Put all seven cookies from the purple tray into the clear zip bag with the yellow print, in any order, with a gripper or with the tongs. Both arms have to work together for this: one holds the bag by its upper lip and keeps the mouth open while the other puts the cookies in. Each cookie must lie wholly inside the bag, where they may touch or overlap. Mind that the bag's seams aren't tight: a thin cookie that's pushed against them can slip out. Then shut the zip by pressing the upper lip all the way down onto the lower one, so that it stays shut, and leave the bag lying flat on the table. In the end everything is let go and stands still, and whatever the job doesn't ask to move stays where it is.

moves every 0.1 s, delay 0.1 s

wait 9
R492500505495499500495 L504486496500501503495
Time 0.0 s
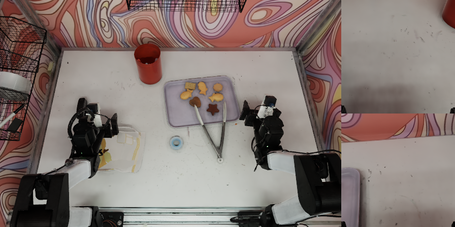C567 R582706349510530595599501489093 L431711339504545589600499496092

R484501510491499500495 L507472492499501506495
R478499515487498500495 L509458489499501509500
R480495513490499501500 L508465492499501508500
R482497510488500501495 L507471490497501510493
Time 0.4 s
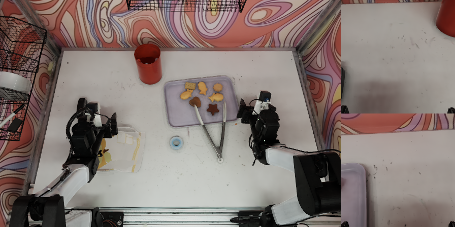C567 R578707353508537592600500492088 L433701337503543590600502495088

R483501508485501501495 L508479486493501512493
R478500511484500501495 L511472483493502515500
R483499508487500500495 L507473488496501512500
R480504508483500500495 L509478483496501517494
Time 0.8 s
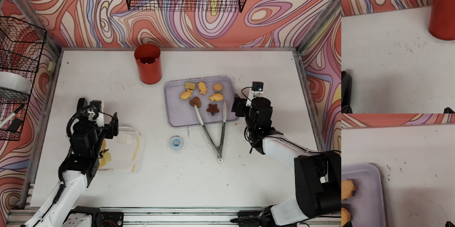C567 R571705358505547588600500494082 L437691334502545590599512492081

R475511510478500500495 L513487475493502521494
R478510509481500500495 L512491478494502519500
R474511508478499500495 L510489478496501521494
R474515506474499499495 L510493477496500524494
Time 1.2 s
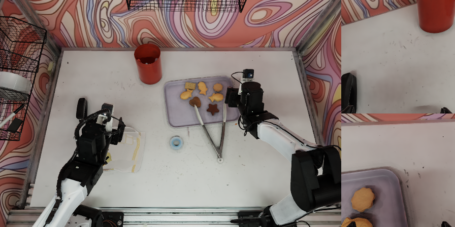C567 R564703364503559581600500496075 L444687327499548588595526487075

R479514504479500499495 L508495481497500520500
R474513503478499499495 L508493480498500521495
R472516501474498499495 L507491479499499523495
R477513503479498500495 L507490483500500519500
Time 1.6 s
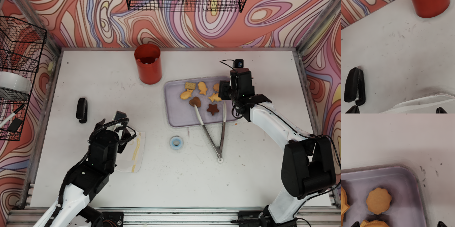C567 R556704369502572569600499498068 L449688320493551586588544481067

R486511494485499500495 L507489481500499521494
R498514483488500499495 L506489479500498523494
R500510487492501499495 L516490473500501527492
R498505493495500500495 L515493471499500528495
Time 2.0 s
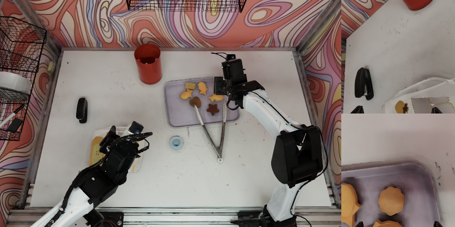C567 R552706370501580560600499499061 L456687313489551585575561474059

R497502496497500501500 L511500469499498529493
R497501498 L509503469500497528495
R497500500 L501501478502496521500
R497500501 L499506480503496518495
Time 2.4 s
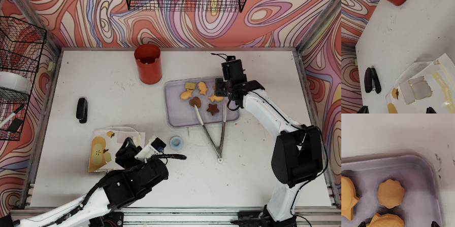C567 R552707369501582557600499499058 L466690303481550584554577466052

R498500501 L501510480504496516500
L509515478503498517500
L505509485503498512500
L501505489504498509500
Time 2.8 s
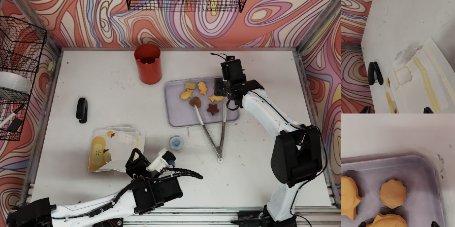C567 R551707369501582557600500499058 L470697296473548584539585464047

L500502491505498507500
L504504491505500508500
L504504492504500508500
L502501494504500507500
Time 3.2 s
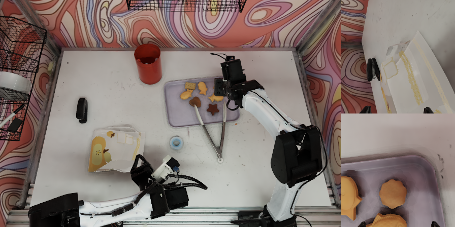C567 R551707369501582557600500499058 L471702292470546584534587465047

L502498496504500506500
L502498496504501506500
L501498496503501506500
L502498496503501507500
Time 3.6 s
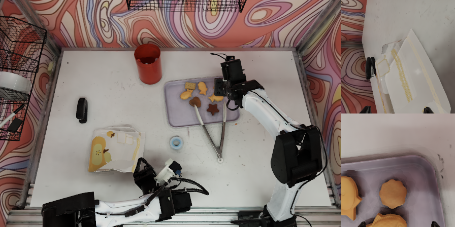C567 R551707369501582557600500499058 L473704290468545584532588465047

L502498497503501507500
L501497498503501507500
L498495499502501506500
L498493500502501505500
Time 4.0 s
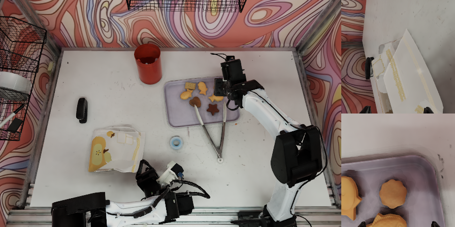C567 R551707369501582557600500499058 L474706289468544584530589466047

L498492500502501505500
L498492500502501505500
L498492500502501505500
L498493500502501505500
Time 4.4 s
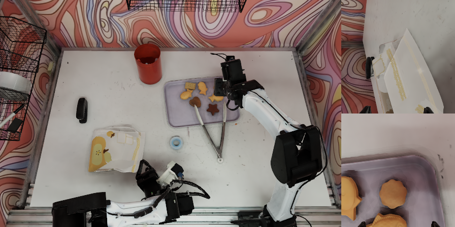C567 R551707369501582557600500499058 L474706289467543584530589466047

L498495500502501504500
L498497501502501503500
L499498501
hold
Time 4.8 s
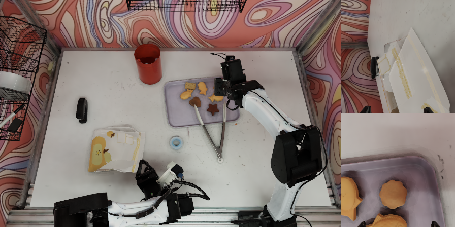C567 R551707369501582557600500499058 L474704289466541585526591467047

hold
hold
hold
R498511508 L499512509502500501500
R495523517 L498523519506500502500
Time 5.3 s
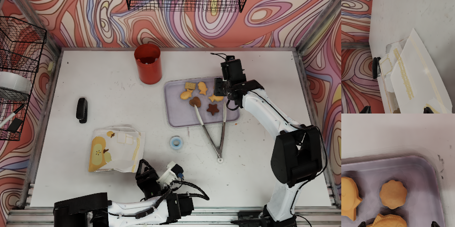C567 R551707369501582557600500499058 L474704289467540585526591468047

R494524518 L497526521506500503500
R495523517 L492522521506500502500
R496518515 L492514519506501500500
R496515515504500501500 L486508518506501499500
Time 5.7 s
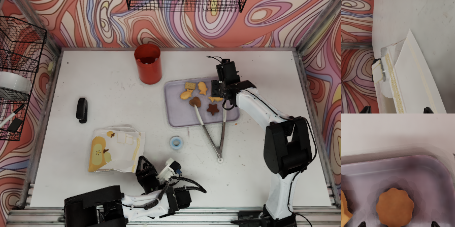C567 R550717372502584554600499499058 L472711294464535587522593472047

R497518513503500501500 L482503516505501499500
R498519508 L482496513505501498500
R499518505 L485490512505502497500
R501512502 L486487510504502497500
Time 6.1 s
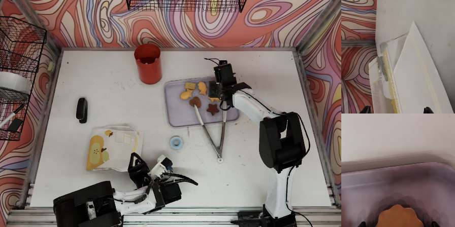C567 R549724376501583556600499499058 L463713298463530588519595476047

R502511498 L484486509504501498500
R503511495498500499495 L491489507503501498500
R503511494497500499495 L498493506
R503512494497500499495 L502497504
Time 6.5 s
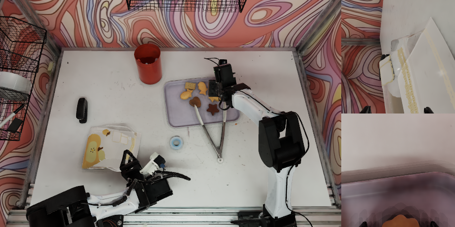C567 R549724378500581559600500499055 L458710300464528589519596478047

R503512494497500499495 L501498503
R503511493497500499495 L500498502
R503511493496500499495 L499498502
R503511493496500499495 L499498502
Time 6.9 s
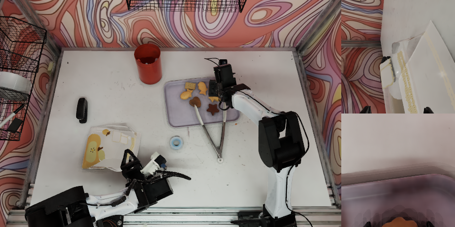C567 R549724378501580560600500498048 L458710300464528589519596478047

R503511492496500499495 L500499501
R502511492496500499495
R502511491495500499495
R502511491495500499495
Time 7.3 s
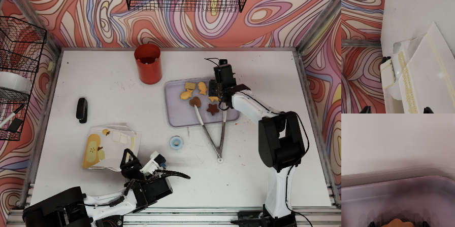C567 R549724379501579561600500498042 L458709301465527589521596479047

R503510491495500499495
R503511491495500499495
R502510492495500499495
R501509492496500499507 L499500500504500501460
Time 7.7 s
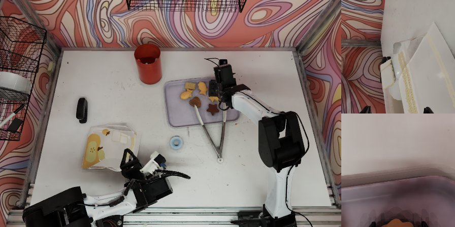C567 R549724379501579561600500498040 L458709301465527589521596479047

R501509492496500499500 L498501500507500503460
R502509492496500499500 L497502500510500504475
R502509492496500499500 L498503500511500505489
R502509493496500499500 L501499501509501503489
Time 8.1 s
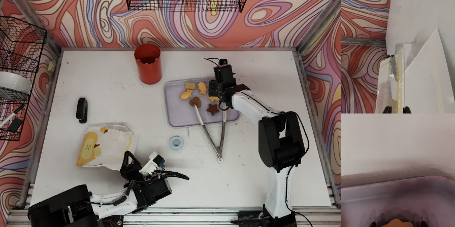C567 R549724379501579561600500498040 L457710301463521591518597485012

R502509492496500499500 L504497501506501501489
R502509492496500499500 L505496501504501500490
R502509493496500499500 L505497501
R502509492496500499500 L508488506502501493490
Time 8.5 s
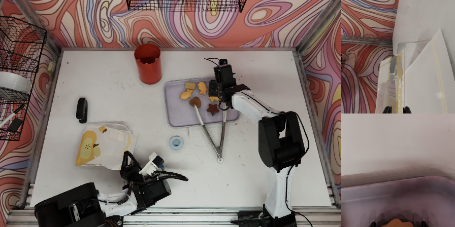C567 R549724379501579561600500498040 L456710301463515592517598491012

R502509492496500499500 L511479511503502485490
R502496492496500499500 L512471516504502477490
R502483492496500499500 L513469518505502474490
R502470493496500499500 L511472519506503474490
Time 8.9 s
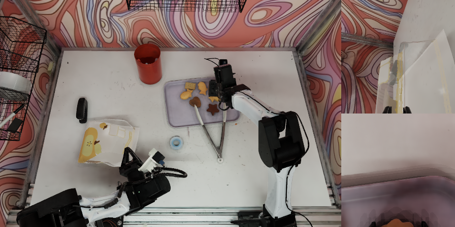C567 R549724378501579561600500498040 L458702304465515592531595497012

R502458493496500499500 L509475518507503475490
R501458496 L507481515507503480490
R500460500 L507485512507504484490
R499460506506500502500 L507490509506504487490
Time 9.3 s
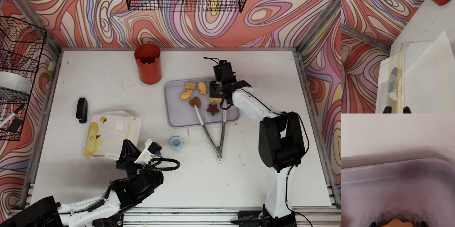C567 R550724374503585552600497499040 L458695308466514593551586505012

R498460510508500502500 L506490508505503488490
R497459512509500502500 L506488508505503488490
R496459512509500503500 L505488508506503488490
R496460514510500503500 L505490507504503491490
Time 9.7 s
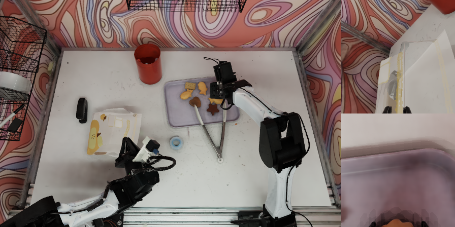C567 R550723372503587549600497499040 L458693310467512594557581509012

R496464515510500503500 L506494505503504493490
R497476512508500502500 L507496504502504495490
R499492507504500501500 L507497504501504496490
R500504503 L506498503500504496490
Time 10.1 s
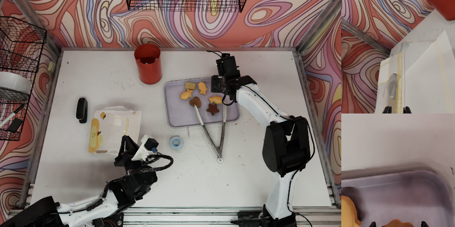C567 R549712376501582557600500499040 L458691310467511594561579512012

R500507501 L506499503500504497490
R500507500 L505499503500503497490
R500507500 L504499502500502498490
R501508499 L502499501
